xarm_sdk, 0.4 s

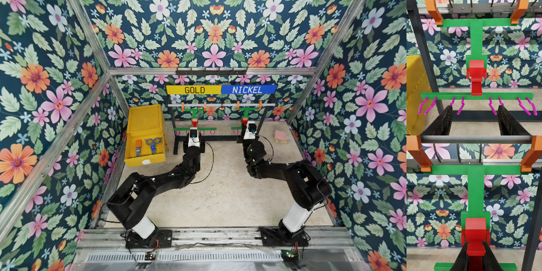R 468 -160 253, 98 1 17, 0 -100 1, 16. L 413 104 246, 100 1 -1, 1 -100 -2, 50. Camera -117 68 886, 63 -1 -77, -1 -100 0
right.set_servo_cartesian([468.1, -160.4, 252.9, 1.9, -80.0, 178.4])
right.set_gripper_position(152)
left.set_servo_cartesian([412.6, 103.8, 245.6, -118.3, -88.5, -61.1])
left.set_gripper_position(475)

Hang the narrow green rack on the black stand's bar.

right.set_servo_cartesian([465.2, -161.8, 243.0, 4.9, -81.2, 175.2])
right.set_gripper_position(11)
left.set_servo_cartesian([412.6, 103.8, 245.8, -120.0, -88.5, -59.4])
left.set_gripper_position(484)
